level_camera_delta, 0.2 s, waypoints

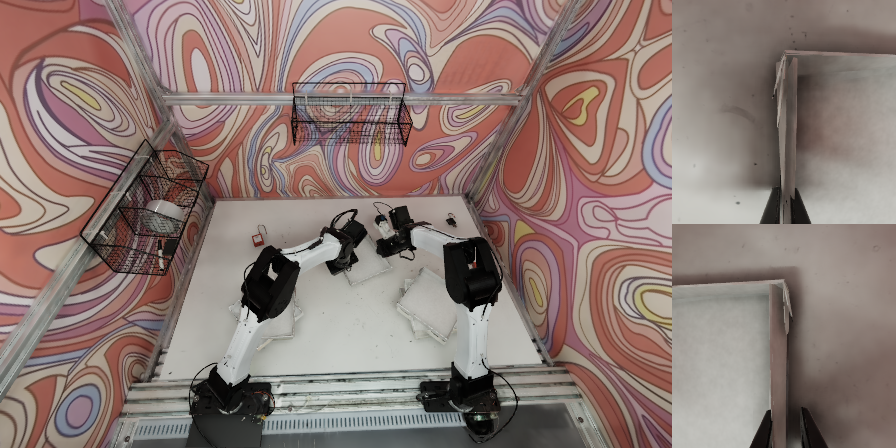R 174 852 587, -33 88 33, 88 17 43, 17. L 25 851 519, 1 96 29, 89 -15 44, 7. Camera 871, 1 77 64, 100 -1 0

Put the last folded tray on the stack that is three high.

R502498502501500500488 L500500500500500500493
